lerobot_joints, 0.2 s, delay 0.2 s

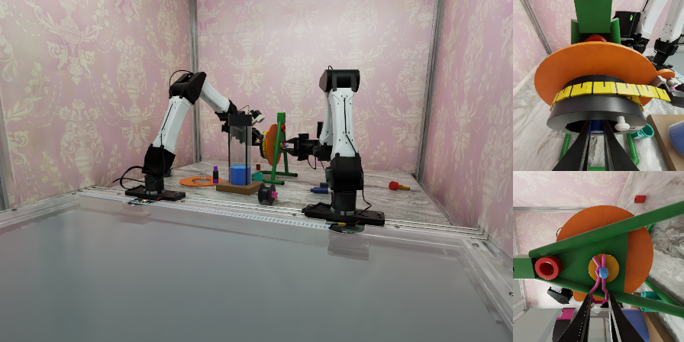R joints 18 111 37 79 -54 93, 348 -48 152, 30 95 1, 0 1 -100, 23. L joints -13 119 91 -40 68 68, 396 53 153, -7 -93 -36, -100 8 -2, 16. Camera -796 -343 273, 92 33 -19, 34 -94 0
{"right_j1.pos": 17.6, "right_j2.pos": 111.0, "right_j3.pos": 36.8, "right_j4.pos": 78.5, "right_j5.pos": -54.5, "right_j6.pos": 93.4, "right_grip.pos": 24, "left_j1.pos": -12.7, "left_j2.pos": 119.2, "left_j3.pos": 91.2, "left_j4.pos": -40.4, "left_j5.pos": 67.7, "left_j6.pos": 68.4, "left_grip.pos": 17}

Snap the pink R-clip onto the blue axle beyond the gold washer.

{"right_j1.pos": 17.6, "right_j2.pos": 111.2, "right_j3.pos": 36.7, "right_j4.pos": 78.3, "right_j5.pos": -54.5, "right_j6.pos": 93.6, "right_grip.pos": 39, "left_j1.pos": -12.7, "left_j2.pos": 119.2, "left_j3.pos": 91.2, "left_j4.pos": -40.4, "left_j5.pos": 67.7, "left_j6.pos": 68.5, "left_grip.pos": 0}
